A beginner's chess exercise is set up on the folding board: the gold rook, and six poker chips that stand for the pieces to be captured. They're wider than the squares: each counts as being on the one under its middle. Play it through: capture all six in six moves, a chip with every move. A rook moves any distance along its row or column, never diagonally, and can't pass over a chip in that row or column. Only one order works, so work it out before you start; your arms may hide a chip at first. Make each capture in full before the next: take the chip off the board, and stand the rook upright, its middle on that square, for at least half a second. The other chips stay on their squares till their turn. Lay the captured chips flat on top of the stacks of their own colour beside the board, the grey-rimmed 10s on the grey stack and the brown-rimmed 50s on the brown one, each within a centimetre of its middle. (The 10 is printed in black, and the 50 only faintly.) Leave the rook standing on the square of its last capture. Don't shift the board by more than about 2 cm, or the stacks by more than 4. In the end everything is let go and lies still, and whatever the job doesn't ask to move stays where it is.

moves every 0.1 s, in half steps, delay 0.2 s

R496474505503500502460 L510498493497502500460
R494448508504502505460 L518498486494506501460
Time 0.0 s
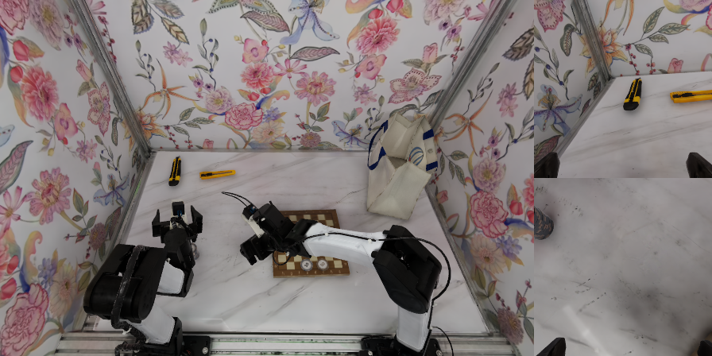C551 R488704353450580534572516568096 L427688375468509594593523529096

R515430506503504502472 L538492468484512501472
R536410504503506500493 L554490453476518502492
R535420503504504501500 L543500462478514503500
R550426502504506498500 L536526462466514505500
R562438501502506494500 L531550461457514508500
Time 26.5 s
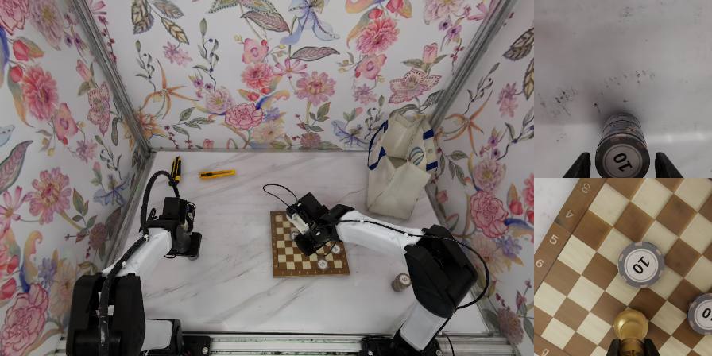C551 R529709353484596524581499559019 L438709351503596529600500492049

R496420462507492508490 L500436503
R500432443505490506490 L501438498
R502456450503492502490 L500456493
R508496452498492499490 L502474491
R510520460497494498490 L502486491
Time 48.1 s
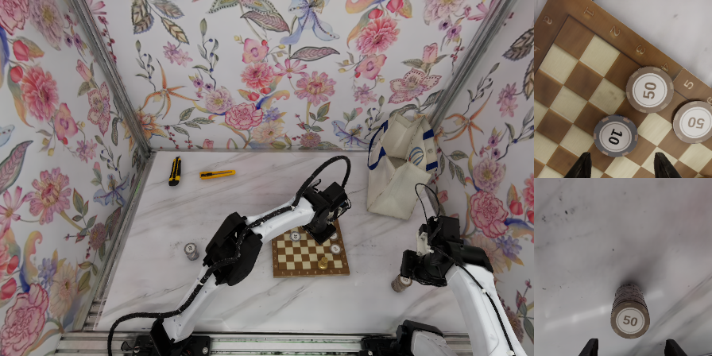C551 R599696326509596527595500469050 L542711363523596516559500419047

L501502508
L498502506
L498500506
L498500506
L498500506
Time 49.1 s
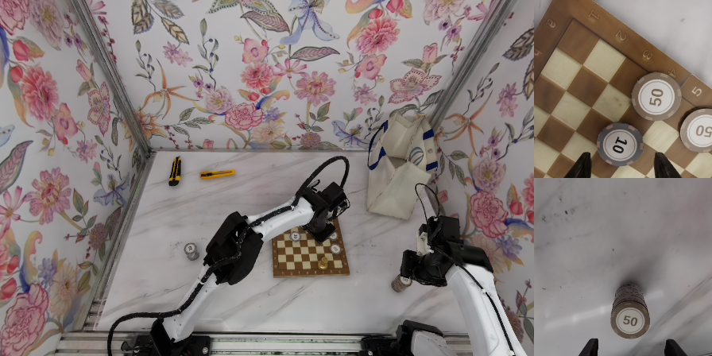C551 R599696326509596527595500469050 L542712365524596517560499420047

L503496500
L503496500
L502496501
L502496501
L502496501
L502496501
L502496501
hold
L502496501
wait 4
L502506501
L502514504
L502518504
L502522504
L501526506
L499528504
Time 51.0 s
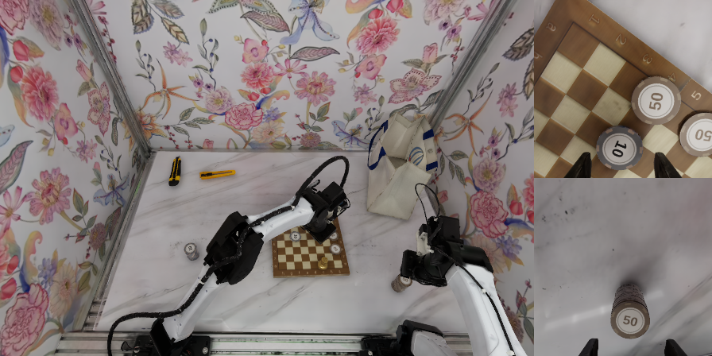C551 R599696326509596527595500469050 L543712365525595517560499420047

L498526503
L496522502
L494520501
L493520500
L491520498
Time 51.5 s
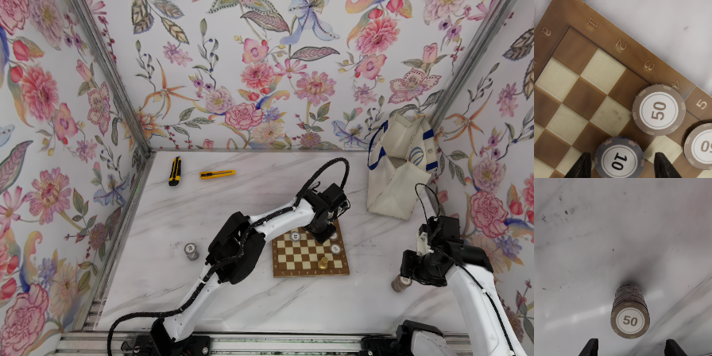C551 R599696326509596527595500469050 L544714366526595518560499420047

L490520497495500504500
L490522497495500504500
L491520496496500505500
L494514495
L498506496
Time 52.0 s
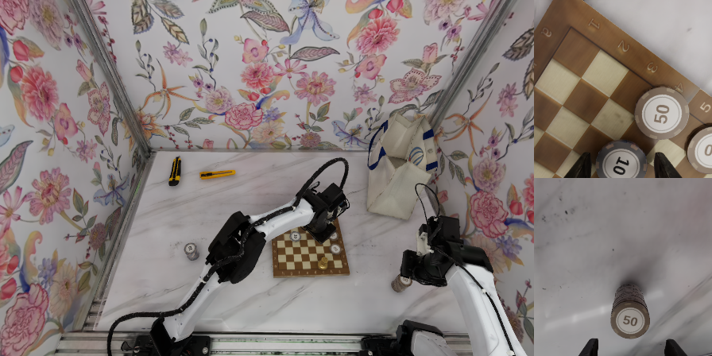C551 R599696326509596527595500469050 L543716366525595517560498420047

hold
hold
L500502497499500502480
L500502497499500502480
L500500497499500502489
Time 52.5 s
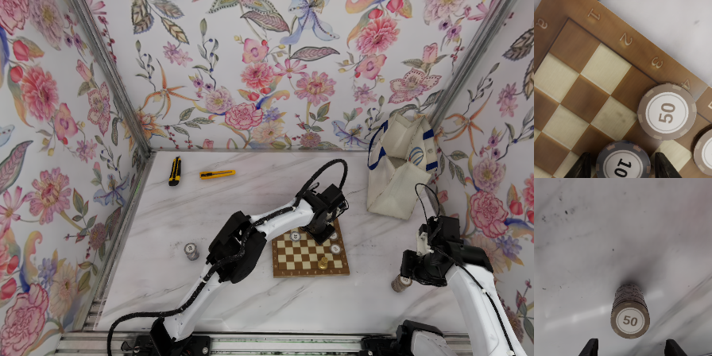C551 R599696326509596527595500469050 L543716366524595517560499420039

L501500496499500502490
L500502497499500502490
L500500497499500502490
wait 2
L503478502502500497490
L508454509505500494490
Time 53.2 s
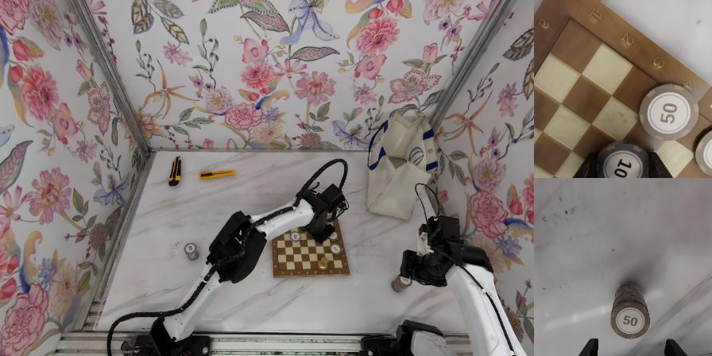C551 R599696326509596527595500469050 L543716366524596517561499420038

R489500504500496500487 L505432506505500494490
R478500506500492500487 L505412506506500492490
R456502512501484498493 L483404503506494492490
R438502517501478498500 L462396497506490492490
R443502517501480498500 L457396498506488492490
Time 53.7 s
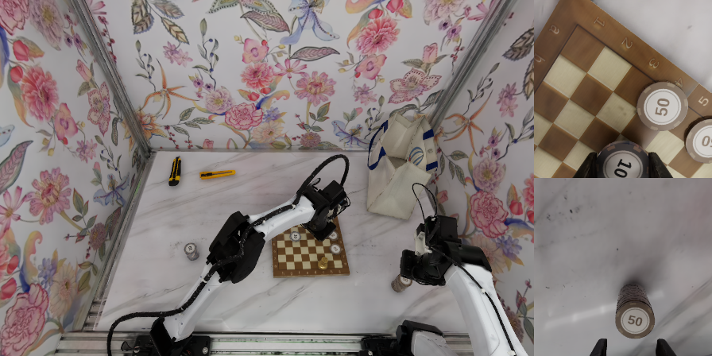C551 R596696327507596527596501473037 L542712366523596516561499420038

R448502516500480497500 L442398502508482489490
R450500518501480496500 L428412504510478490490
R443498520502474497500 L414428499509476492490
R443496523504474498500 L416432506511474488490
R445496524505474496500 L420434511515472486490
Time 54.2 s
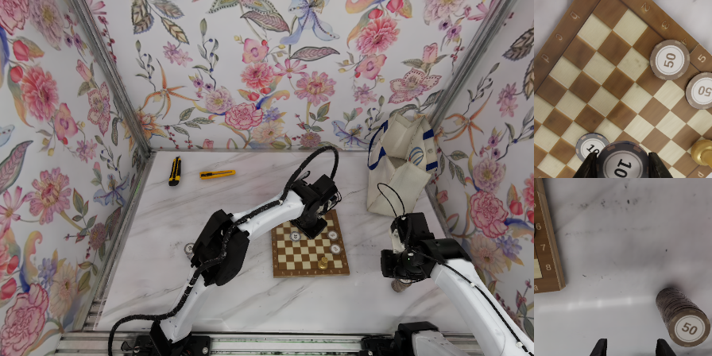C551 R584697329502596526600501491037 L531703362520597515566498425038

R445496524505472496500 L419438512517472487490
R463496520505480496500 L448444516517478487490
R466496520506480499500 L448450516517478487490
R460496520506478499500 L441458513517476490490
R447496521504470498500 L418462507516472492490
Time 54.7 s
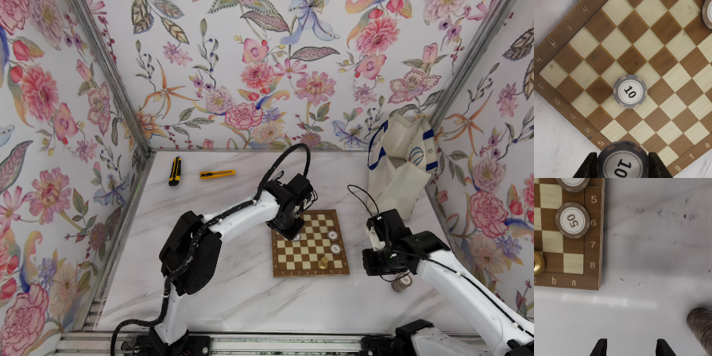C551 R573698332497596527600501509037 L514699360518597518576497435038

R458496516504474498500 L439456512516476492490
R457496518504474498500 L441456516517476490490
R451498516506472499500 L436462513517474490490
R439498519504466498500 L416470503515470493490
R454498516504472501500 L436466510515476493490
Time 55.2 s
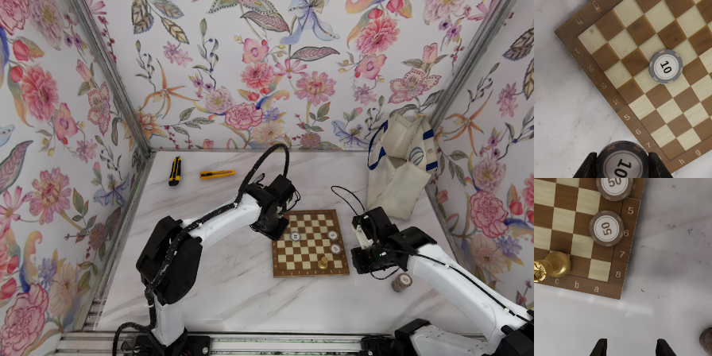C551 R565698334493596527597500523037 L502698359516597520583498445038

R451498519504472501500 L439464512518476493490
R446500520504470501500 L434468509518476493490
R430504521503466500500 L414474502514472495490
R445502517503472500500 L434470509516476495490
R452506514503476502500 L436472510516476495490
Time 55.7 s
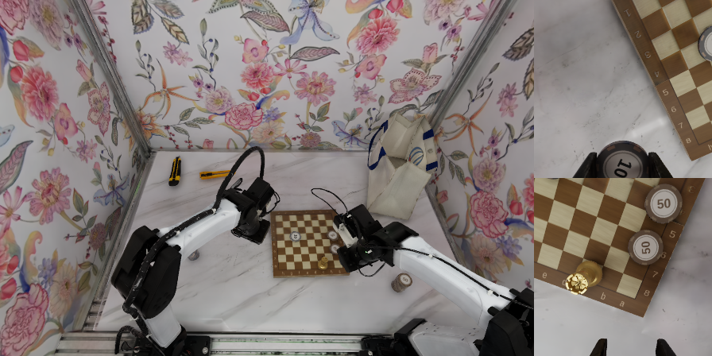C551 R554699337489596526591499541037 L485698356512597522591498459038

R455508517503478502500 L430478503515476496490
R447514518503476502500 L413480500514472498490
R457510515502480501500 L434476506515478496490
R470508510503486502500 L434476506515480496490
R481508509504490501500 L427482501514480498490
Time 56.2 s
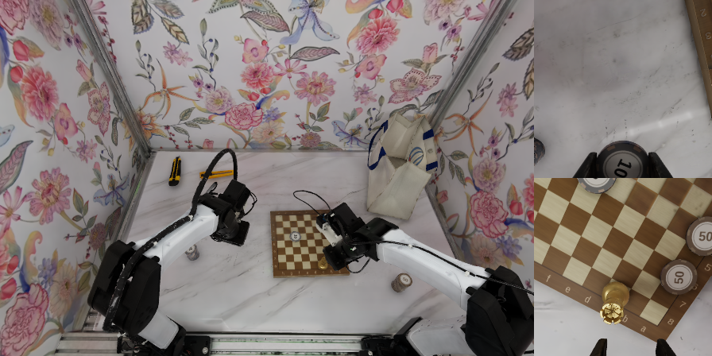C551 R546702340486596524586499552037 L471698355508597524596499473038

R482512507504492501500 L411486496513478499490
R486512502501492498500 L436482500514484498490
R493512500501494498500 L438482499514488498490
R497508498 L434486499513490499490
R498508496 L425490497513488499490
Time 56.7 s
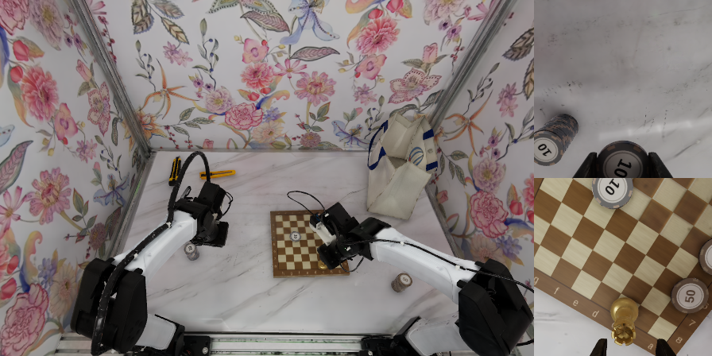C551 R543703341484595525584500554037 L459698353505597525599499485038

R499508494 L441486499513490499490
R499508494 L456486500513496499490
R502508494 L463488503513498499490
R504508495 L464490501511498498490
R502506497 L470488503513498499490
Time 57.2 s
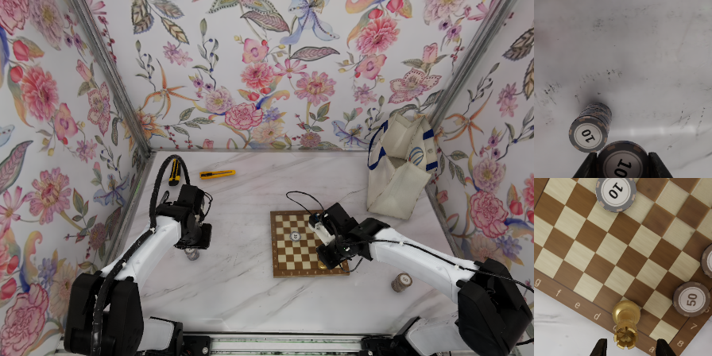C551 R542703341484595526584499555037 L445699351501597526600500494038

R501504498 L476486505514500498490
L481486506514500498490
L487484508514500498490
L488488509513502499490
L488490509513502499490
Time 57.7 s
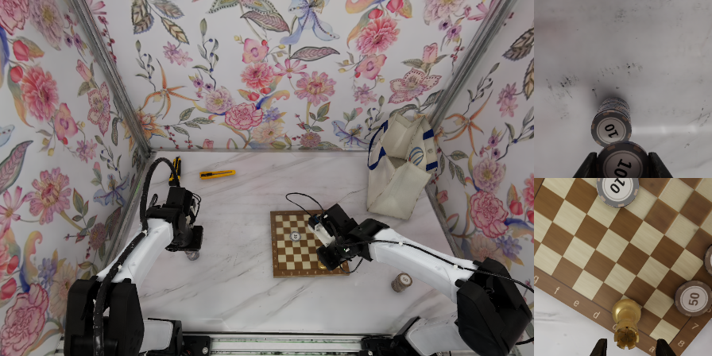C551 R543704341484595525583499556037 L440700350501597525600500496038

L484494508513502499490
L487492508513500499490
L493490510514502498490
L497486510516502499490
L499484512516502499490
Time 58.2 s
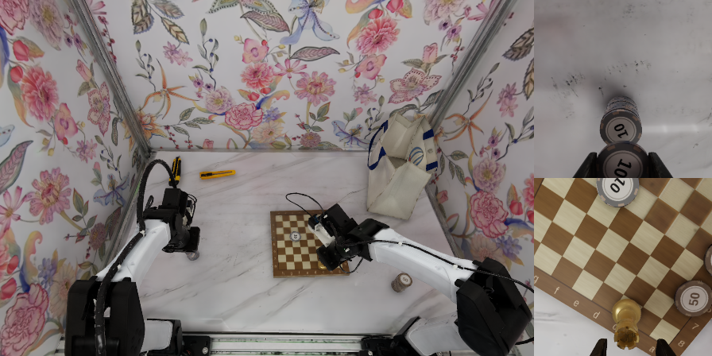C551 R543704341484596525583499556037 L438701350501597524600500496038

L499484512516500499490
L499482512516500499490
L497486510513500499490
L498492509507500500490
L499498504
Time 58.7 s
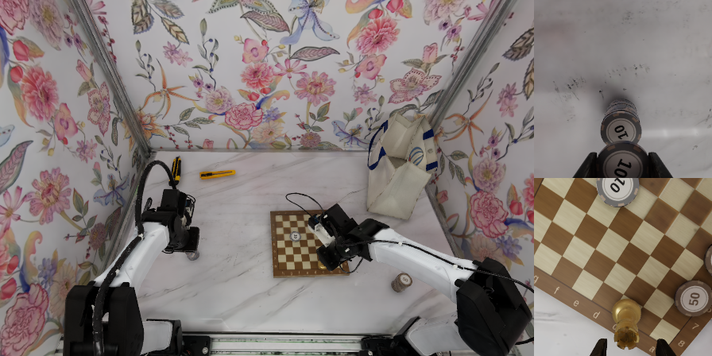C551 R543704341484596525583499556037 L438700351502596529600500495038

hold
hold
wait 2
R498510499 L499514502
R497518500 L499524504
R497518500 L499526504
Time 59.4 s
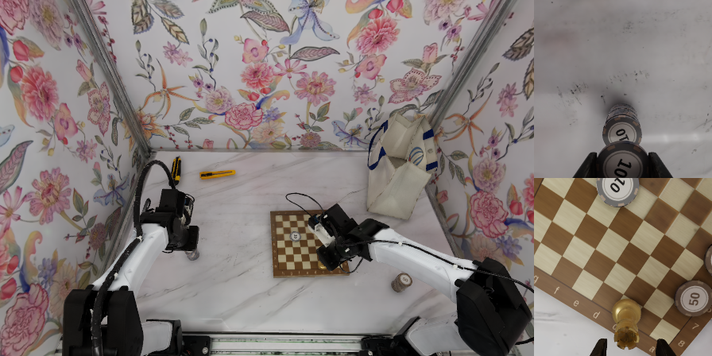C551 R543704341484595525583499556037 L438699351502595531600500495038

R496514502 L500526507
R495508504 L500524510
R495510504 L498524509
R498512503 L498524509
R498510503 L498520509
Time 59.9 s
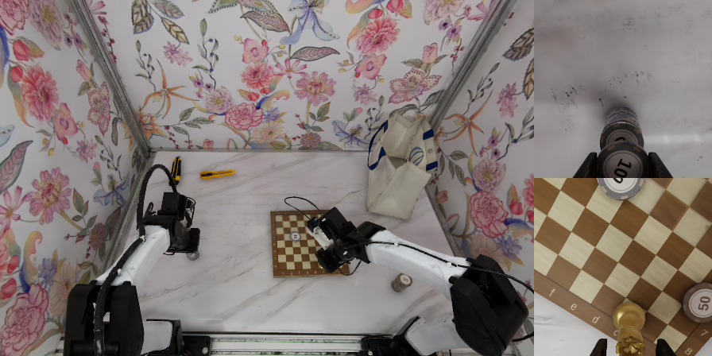C551 R542707340485596525583499556037 L438704352502595531600500495038

R498508503 L498518509
R496508505 L498518506
R498506503 L498516503
R498502503 L499512502
L499508502
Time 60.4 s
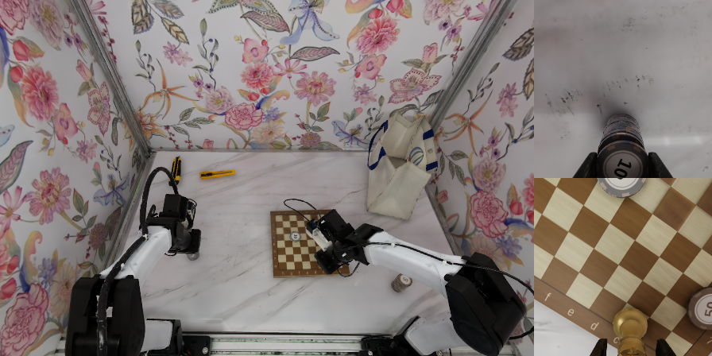C551 R542710340485596525583499556037 L438707353502595531600500495038

L499506502
L497508500
L498508499
L497506500
hold
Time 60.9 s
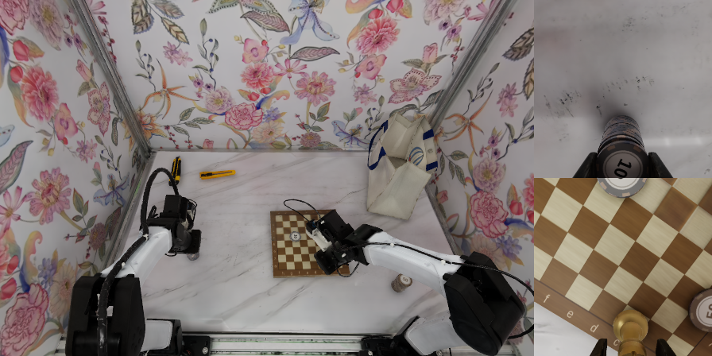C551 R542710341484596525583499556037 L438707353502595531600500495038

hold
hold
hold
hold
R499498502500500500473 L500498500500500500514
R499498502500500500473 L500500500500500500511
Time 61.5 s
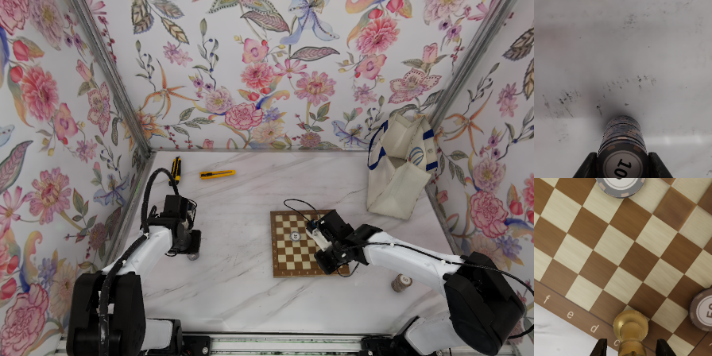C551 R542710341484596525583499556037 L438708353502595530600500495038

R499498502500500500485 L500498500500500500508
R499498502500500500492
R499498502500500500492
R499498502500500500492
R496480509503500502490 L500490500
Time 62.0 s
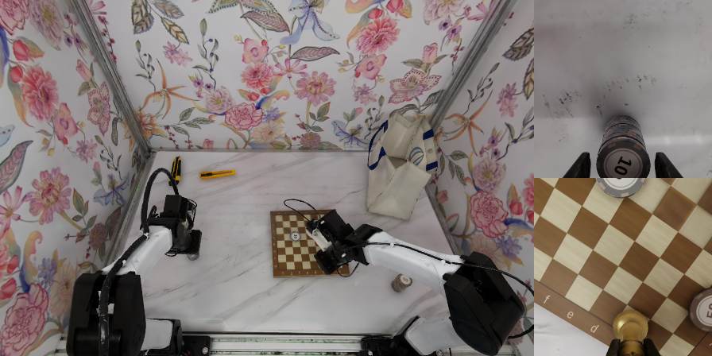C551 R542710341484596525583499556019 L438708353502595530600500495049

R491460516506500505490 L500482500
R493444527506502505490 L500464500
R498438533502504504490 L500444503
R505442551499508502490 L500438503
R513454564496510499490 L501442498
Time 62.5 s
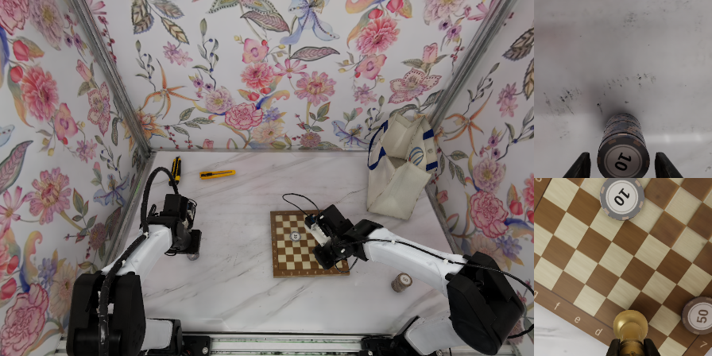C551 R539703345482594528583499555019 L438705353502596529600500495049

R517474555492508497490 L500456493
R517494555489508495490 L500472490
R512504554488506496490 L500482490
R510506544490504497490 L500484493
R509522532491504498490 L500484497
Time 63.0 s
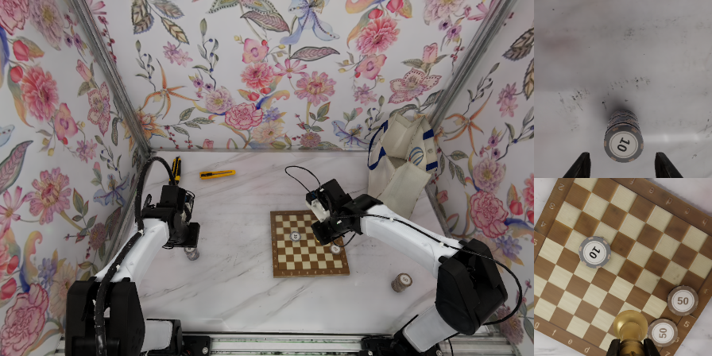C551 R540696359485595529588499548019 L438699353501596529600500495049

R506528519493502500490 L500484500
R503534520493502500490 L500484500
R501524518 L502484501
R500516517 L500490503
R499512514501502506490 L502496501
